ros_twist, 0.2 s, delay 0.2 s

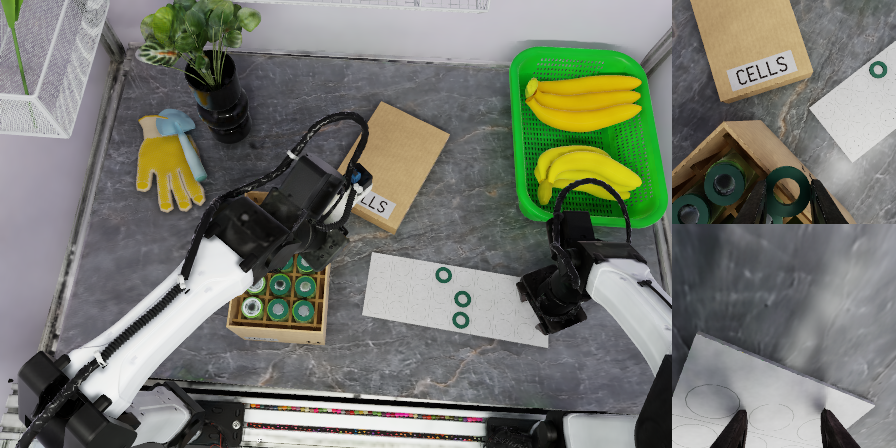R 216 -297 18, -10 1 -100, -91 -41 9, 49. L 294 74 183, 34 -32 -88, -71 -70 -2, 30. Camera 43 53 901, 34 2 -94, 6 -100 0

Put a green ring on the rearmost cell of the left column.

right_twist: {linear: {x: 0.000, y: 0.000, z: 0.000}, angular: {x: 0.00, y: 0.00, z: 0.00}}
right_gripper: {position: 0.050}
left_twist: {linear: {x: 0.041, y: 0.161, z: -0.028}, angular: {x: -0.02, y: 0.02, z: 0.17}}
left_gripper: {position: 0.026}
